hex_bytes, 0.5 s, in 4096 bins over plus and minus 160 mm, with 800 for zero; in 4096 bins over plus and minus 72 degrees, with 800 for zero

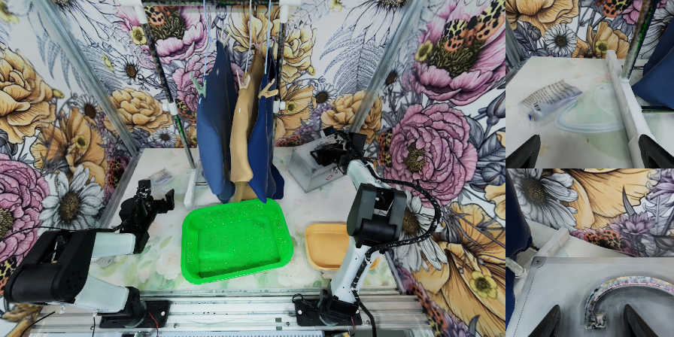R 286 617 625, -40 49 78, 89 0 45, 60. L -373 687 458, 2 27 96, 100 -3 -1, 93. Camera 795, 0 76 65, 100 0 0

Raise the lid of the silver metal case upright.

8028078008078047F9ED1800800800800800800000
